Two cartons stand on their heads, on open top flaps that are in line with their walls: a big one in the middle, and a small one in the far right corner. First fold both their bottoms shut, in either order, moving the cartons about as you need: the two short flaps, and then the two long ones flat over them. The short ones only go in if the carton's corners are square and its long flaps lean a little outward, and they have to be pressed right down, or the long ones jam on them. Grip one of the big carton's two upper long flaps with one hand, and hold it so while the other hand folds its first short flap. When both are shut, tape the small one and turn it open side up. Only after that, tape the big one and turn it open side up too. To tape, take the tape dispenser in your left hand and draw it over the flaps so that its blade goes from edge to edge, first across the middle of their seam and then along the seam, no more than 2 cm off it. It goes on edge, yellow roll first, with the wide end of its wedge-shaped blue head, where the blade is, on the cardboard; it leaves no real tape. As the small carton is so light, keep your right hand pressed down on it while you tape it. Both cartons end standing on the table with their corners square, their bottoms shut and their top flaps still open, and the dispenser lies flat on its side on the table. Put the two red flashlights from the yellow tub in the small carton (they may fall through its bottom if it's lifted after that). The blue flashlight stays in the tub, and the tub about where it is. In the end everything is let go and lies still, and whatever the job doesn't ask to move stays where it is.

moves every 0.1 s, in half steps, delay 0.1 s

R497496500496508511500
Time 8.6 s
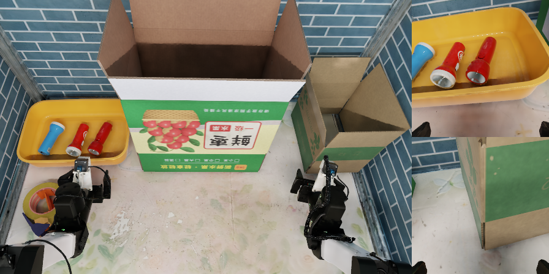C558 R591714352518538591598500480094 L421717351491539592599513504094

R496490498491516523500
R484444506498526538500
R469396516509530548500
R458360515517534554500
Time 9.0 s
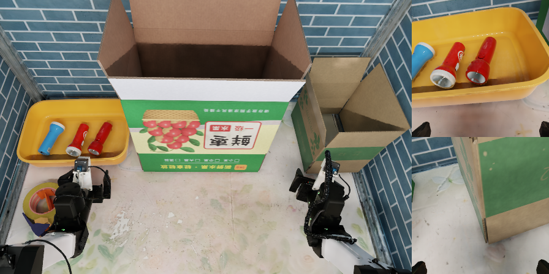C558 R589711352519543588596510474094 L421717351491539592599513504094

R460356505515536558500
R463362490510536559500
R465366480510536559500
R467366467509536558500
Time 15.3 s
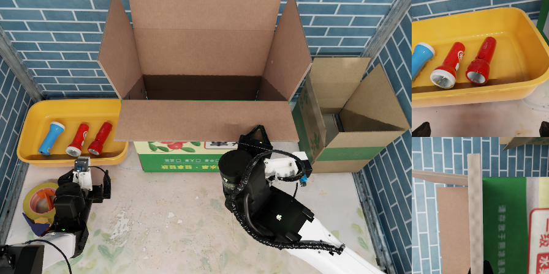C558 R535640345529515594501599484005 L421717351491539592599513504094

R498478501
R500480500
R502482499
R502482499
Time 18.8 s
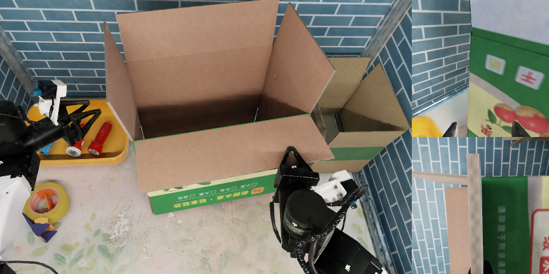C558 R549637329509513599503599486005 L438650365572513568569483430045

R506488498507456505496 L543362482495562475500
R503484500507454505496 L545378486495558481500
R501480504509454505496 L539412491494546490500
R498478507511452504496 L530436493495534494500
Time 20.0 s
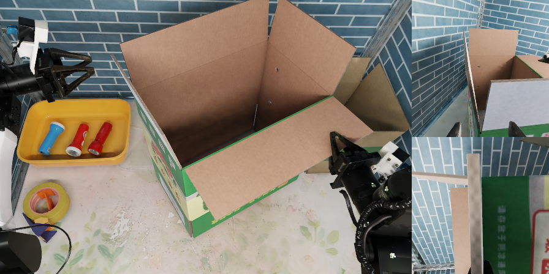C558 R572636339479510597505599491005 L446619365593500536535482408041

R504526502493486498496 L497504503500498500500
R502528493492492499496 L495502504
R499530493492494499496 L495502504
R499532493492496499496 L497502503
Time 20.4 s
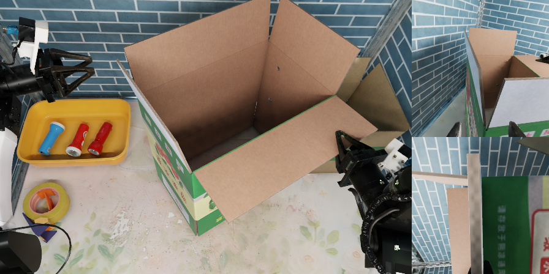C558 R576638340476511596506599490005 L446619365594500535535481408041

R498530494492496499496 L497502503
R495528497492494499496 L497502503
R494528500492494499496 L497502503
R494528500492494499496
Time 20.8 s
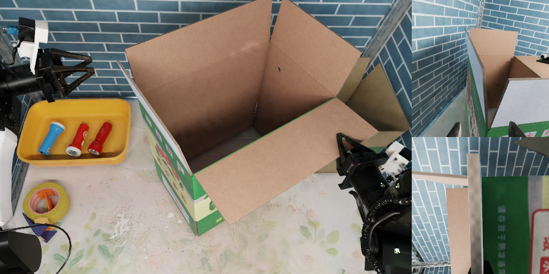C558 R576638339476511596506599490005 L446619365594500535535482408041

R494526500492494499496
R493526501492494499496
R494526502492494499496
R494526502492496499496
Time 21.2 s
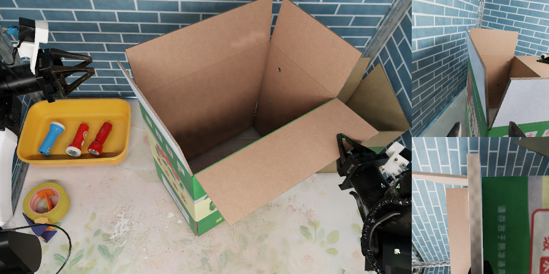C558 R576638339476511596506599490005 L446619365594500535535482408041

R494524502492496499496
R494522502492496499496
R498516501492498499496
R498512501494498500496
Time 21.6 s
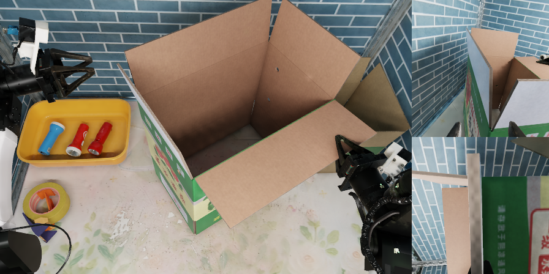C558 R576640339475513596507599488005 L446619365594500535535482408041

R498508501
hold
hold
L511500507
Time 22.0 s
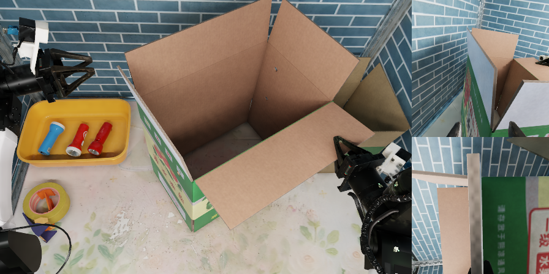C558 R576641339475515596508599487005 L446619365594500535535482408041

L523500512497500500500
L547500518497502500495
L568500522497506500495
L573496525498506501494
L566494526
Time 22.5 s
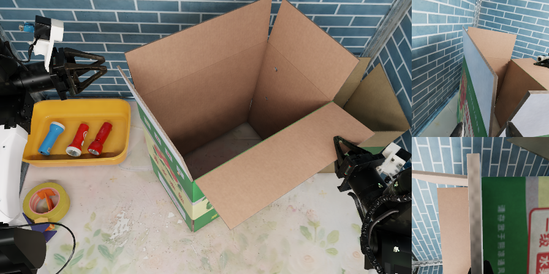C558 R576641339475515596508599487005 L455620367595501531530480407035

L550492531496494498494
L541496533492488496495
L526494538489478493490
L516490538487468490492
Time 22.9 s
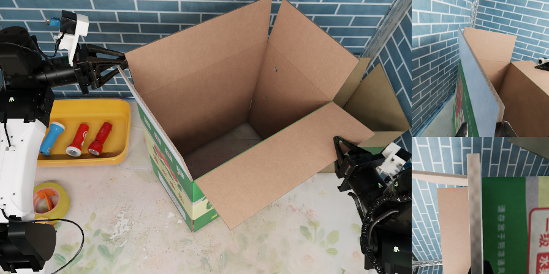C558 R576641339475515596508599487005 L463620371595501531531478407028

L511490541481462487489
L508492540477458485493
L507480528481462487489
L507470515485466489493
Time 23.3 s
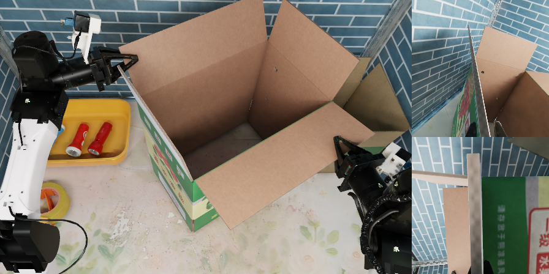C558 R576641339475515596508599487005 L466624378590502544542464417014

L503468503492476491488
L497472497498482494491
L493476495503488497495
L495478494504492499500
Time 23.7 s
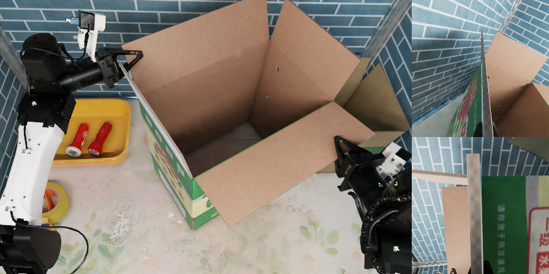C558 R576641339475515596508599487005 L468623379585502552548457424005

L495478494506494500500
L495478494506494500496
L494478492506494500496
L494478492506494500496
L495478494506494500496
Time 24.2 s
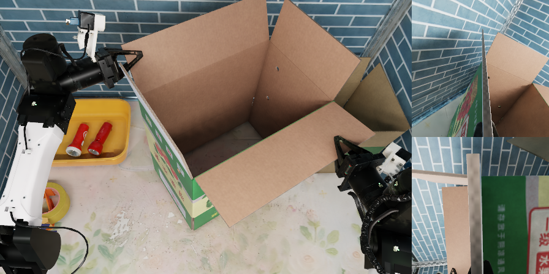C558 R576641339475515596508599487005 L468623379585502553548456424005

L495478494506494500496
L496480495506496500496
L495482497507496499496
L497482497507498499496
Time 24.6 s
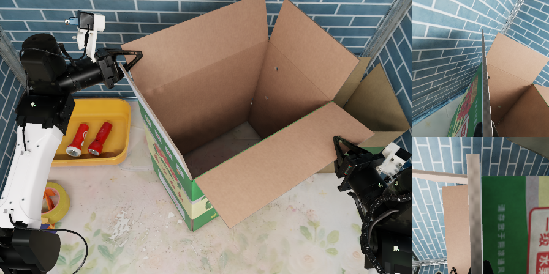C558 R575641339474515595507599487005 L468623379584503553549456425005

L499484498507498499496
L499484498507498499496
L497484500507498499496
L497486500507498499496
L497484500507498499496
L497486500507498499496
L497486500
L497486500
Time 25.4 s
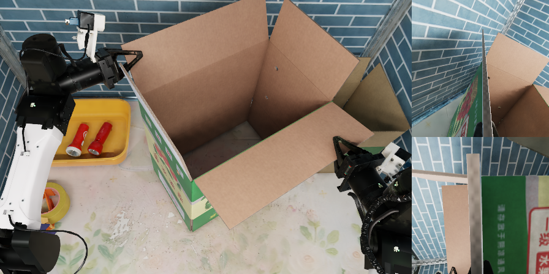C558 R575641339474515595507599487005 L468622378584503554550456425005

L497488500
L497492500
L496494501
L497496503
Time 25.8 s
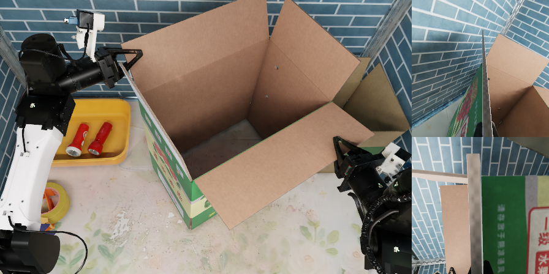C558 R575641339474515595508599487005 L469621378584502554550457424005

L497498503
hold
hold
hold
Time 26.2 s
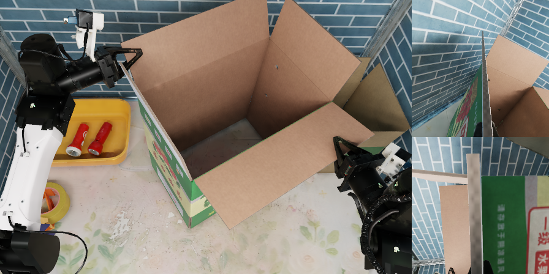C558 R575641339474515595508599487005 L469621378584501554550458424005

L497502503
hold
R500482500503500500496 L497502503496500501496
R499464498506500500496 L497500503493500501496
R500454500 L495504507490500501496
R500444503507500502496 L495514512486500502496
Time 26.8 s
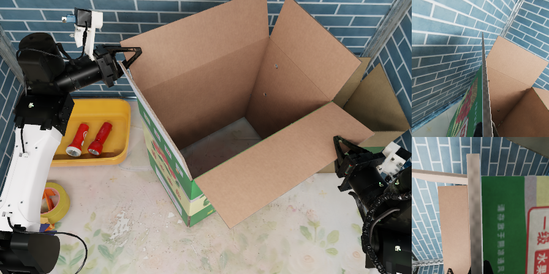C558 R575641339474516595508599485005 L468618378584500555550459424005

R497428500511496501496 L493520519486498502496
R493416498517492501496 L491524526486496502496
R490418503522484498496 L481528511488490502496
R485420510526478497496 L469530497491482502496
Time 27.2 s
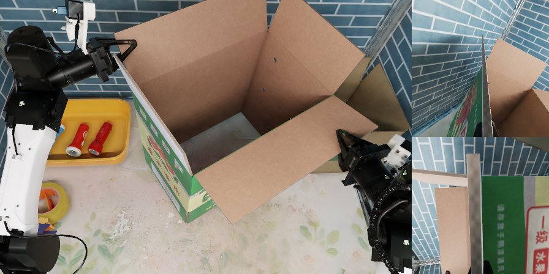C558 R575635341472517595508598485005 L467613376582499557552461424005

R483430517525468495496 L460536474488472502496
R479430518526462494496 L453526450493466501496
R479430515529460491496 L459514432497464503496
R479434512529460491496 L467510426498464501496
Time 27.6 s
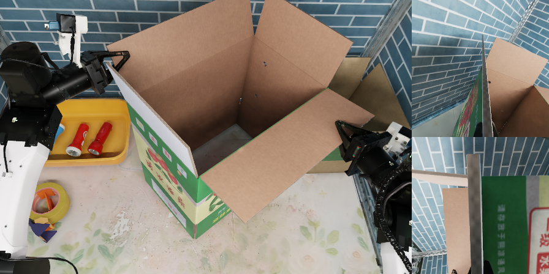C558 R575635346461518591507598484005 L462616370575502566560457432005

R478444508525462492496 L471522425493464504496
R480456507520462493496 L472540427487464503496
R477464504516464494496 L474548425483464504496
R476472499513464497496 L474554425481462505496
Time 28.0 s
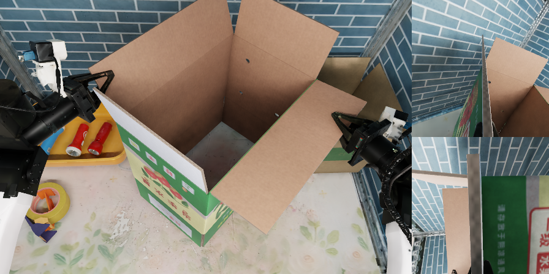C558 R573633349447516583510599488005 L458614353563500578571459442005

R475474495512464498496 L474554425481462505496
R474474491512466498496 L474556425481460505496
R470474489512466498496 L471554425482458507496
R464474485512464498496 L468554428481456508496
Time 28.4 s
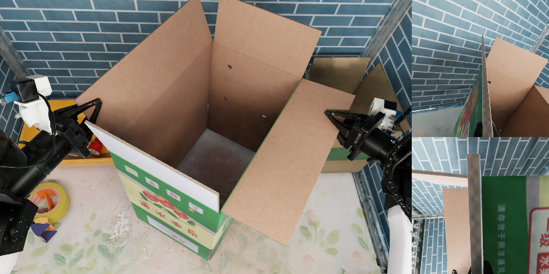C558 R569633350432515572511599490005 L455614334548501588580459456005

R463476484510466499496 L465552430482452510496
R463478484510466499496 L461550431483448511496
R467480483510470499496 L473546431488456510496
R470480486512472498496 L486542431491462511496
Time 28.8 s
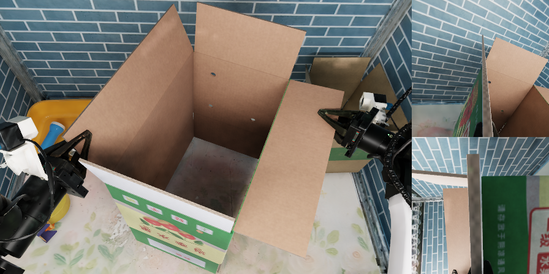C558 R565633350424514563512599492005 L454613319536500593585459467005

R478500490510480499496 L500542450494476508496
R485518494509484498496 L510544468495486507496
R493530495509492498496 L516552492494496505496
R499532493509496498496 L520554502495500504496
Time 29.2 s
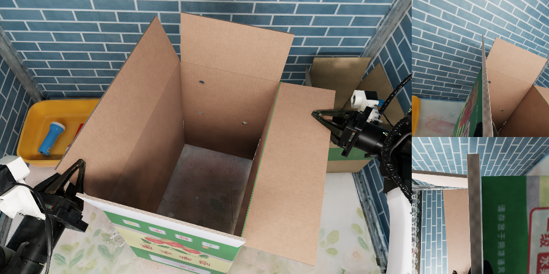C558 R562635349418514556513599494005 L454616307528499596588460474005

R505528493507500499496 L516546507
R505518491506500500496 L514536504
R504506492506500500496 L513524503
R505504493503500500496 L513520503
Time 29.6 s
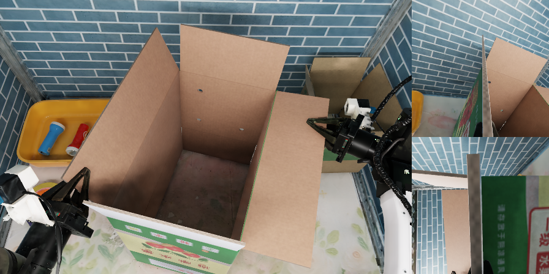C558 R562641349418515556513599493005 L454621307528500596588460474005

R505504496 L515518506
R505504496 L515516506
R505504496 L515516506
R505504496 L515516506
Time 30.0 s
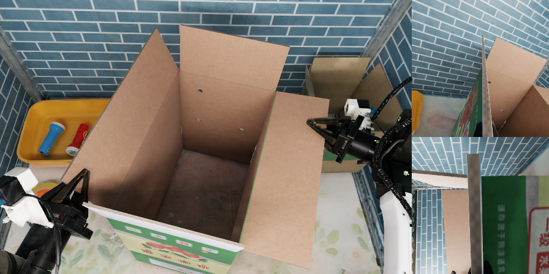C558 R562641349418515556513599493005 L454621307528499596588460474005

R505504496 L515516506
R505504496 L514516507
R503502497 L512514505
L508512504
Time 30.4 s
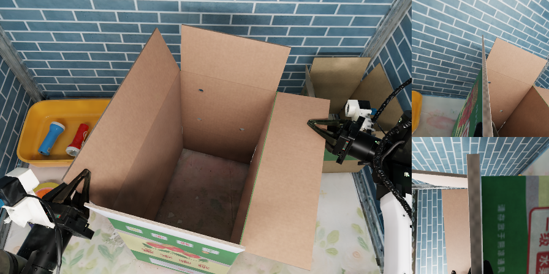C558 R562641348418514556513599494005 L454621307528499596588459474005

L507510502
L506508500
L506508500
L503508500
L503508500
L503508500
L503508500
L503506500
L503508500
L503506500
L503506500
L503506500
L503506500
L504506499
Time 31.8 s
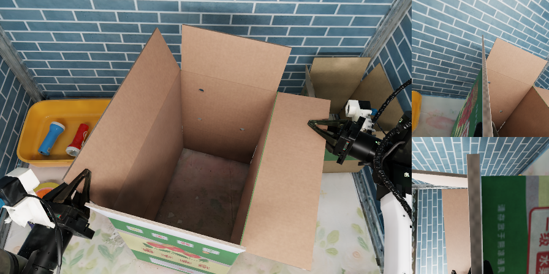C558 R562641348418514556513599494005 L454621307528499596587459474005

L504506499
L503506500
L503506500
R499500498 L503506500
R497500497 L503506500
R494502492 L503510500
R490502488 L501512502
R487502485 L501516504498502501508
R484502484498498501496 L501520504
R484502487 L500522506497496503514
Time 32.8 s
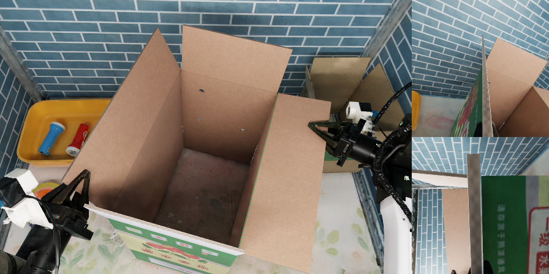C558 R562641347419514557513599494005 L454622307529498596587459473005

R487500490 L498524504495492504508
R488500495 L478532495492482509511
R489500493 L459542485489474515506
R491500495 L439534455491472518505
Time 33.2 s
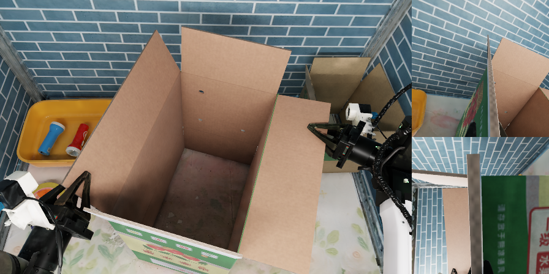C558 R562642346419514557513599495005 L452624306524500597589459478018

R491500495 L425524432494472518500
R491500495 L460536424500496531500
R492500496 L485548429508512540500
R490500498 L530566436505532553489
